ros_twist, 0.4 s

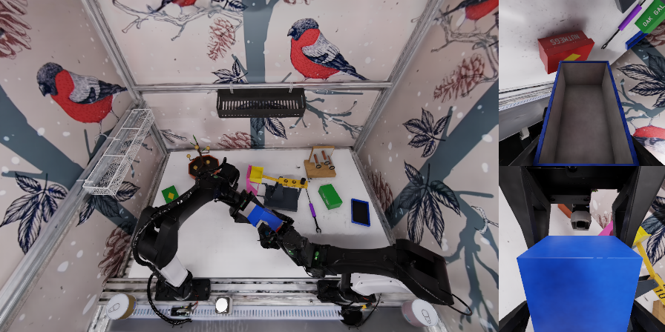R 209 -18 156, 78 54 -31, 61 -58 54, 89. L 232 28 180, -26 -78 -57, 60 -59 53, 70. Camera -121 34 899, 64 2 -77, 1 -100 -2

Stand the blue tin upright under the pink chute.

right_twist: {linear: {x: -0.088, y: -0.092, z: -0.004}, angular: {x: -0.14, y: 0.13, z: -0.06}}
right_gripper: {position: 0.090}
left_twist: {linear: {x: 0.003, y: 0.030, z: 0.011}, angular: {x: 0.02, y: -0.03, z: -0.05}}
left_gripper: {position: 0.059}
